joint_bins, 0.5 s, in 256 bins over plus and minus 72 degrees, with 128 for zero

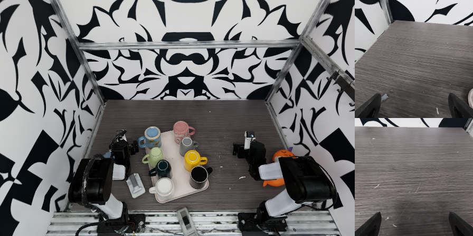R joints 3 92 19 42 5 -1, 367 -302 45, 86 -5 -51, -2 -100 5, 94. L joints 1 92 20 48 -13 -3, 377 346 65, 88 23 -42, 23 -97 -4, 94. Camera -119 64 893, 62 -1 -78, -1 -100 0

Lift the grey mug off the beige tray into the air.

129 108 142 78 112 109 255 128 128 128 128 128 128 255
